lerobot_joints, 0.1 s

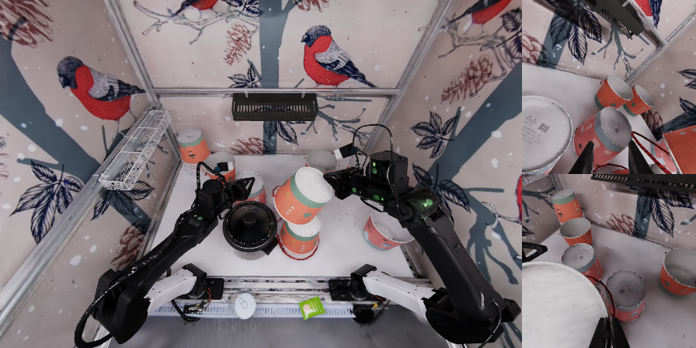R joints 27 58 82 -54 -8 2, 251 -155 375, 70 52 -48, 54 -83 -11, 4. L joints -28 57 39 8 11 -38, 307 105 284, 78 -61 -15, -41 -67 62, 27. Camera -152 55 849, 66 1 -75, 1 -100 0
{"right_j1.pos": 26.6, "right_j2.pos": 57.9, "right_j3.pos": 82.2, "right_j4.pos": -54.0, "right_j5.pos": -8.1, "right_j6.pos": 1.5, "right_grip.pos": 5, "left_j1.pos": -28.1, "left_j2.pos": 56.9, "left_j3.pos": 39.4, "left_j4.pos": 8.3, "left_j5.pos": 10.8, "left_j6.pos": -37.8, "left_grip.pos": 29}

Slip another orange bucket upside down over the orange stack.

{"right_j1.pos": 34.9, "right_j2.pos": 60.9, "right_j3.pos": 85.2, "right_j4.pos": -64.6, "right_j5.pos": 3.4, "right_j6.pos": -6.4, "right_grip.pos": 3, "left_j1.pos": -23.8, "left_j2.pos": 65.6, "left_j3.pos": 49.3, "left_j4.pos": -7.7, "left_j5.pos": 9.0, "left_j6.pos": -17.9, "left_grip.pos": 30}
